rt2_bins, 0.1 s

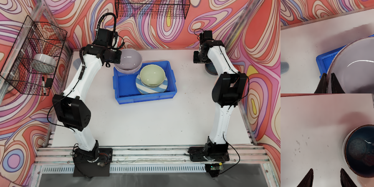R 536 -323 121, 40 -17 -90, -15 -98 12, 42. L 466 181 246, 61 -14 -78, -24 -97 -1, 10. Camera -113 47 896, 48 1 -88, -1 -100 -1

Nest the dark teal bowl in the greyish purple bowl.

0 128 128 128 128 128 128 136 121 120 125 129 128 124 255
